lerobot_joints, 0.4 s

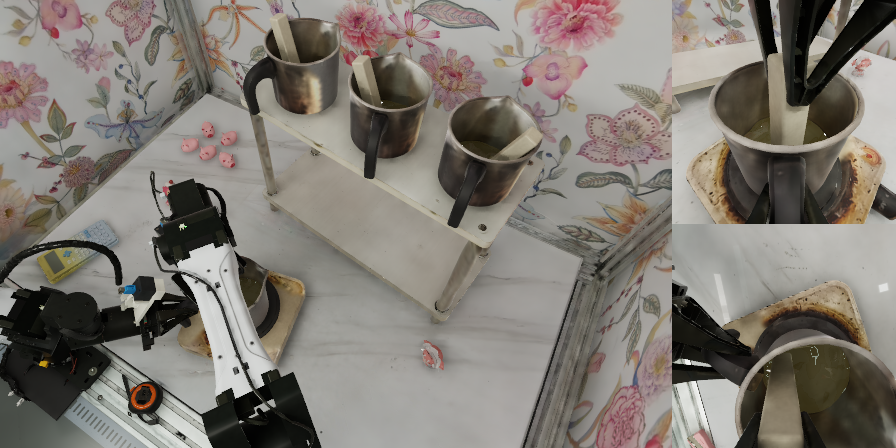R joints 56 111 109 -74 -8 -23, 221 54 183, 1 28 -96, 98 -17 -4, 23. L joints -67 44 6 19 -27 -10, 180 88 127, 76 -58 -29, -61 -79 0, 18. Camera 51 -301 880, 47 28 -84, 51 -86 0
{"right_j1.pos": 55.6, "right_j2.pos": 111.1, "right_j3.pos": 109.4, "right_j4.pos": -74.1, "right_j5.pos": -8.4, "right_j6.pos": -22.8, "right_grip.pos": 25, "left_j1.pos": -67.2, "left_j2.pos": 43.9, "left_j3.pos": 6.0, "left_j4.pos": 18.6, "left_j5.pos": -27.4, "left_j6.pos": -9.7, "left_grip.pos": 19}

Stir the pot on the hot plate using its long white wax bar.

{"right_j1.pos": 50.3, "right_j2.pos": 118.1, "right_j3.pos": 117.3, "right_j4.pos": -74.8, "right_j5.pos": -6.0, "right_j6.pos": -14.0, "right_grip.pos": 0, "left_j1.pos": -66.9, "left_j2.pos": 44.2, "left_j3.pos": 6.7, "left_j4.pos": 17.0, "left_j5.pos": -27.2, "left_j6.pos": -9.7, "left_grip.pos": 0}
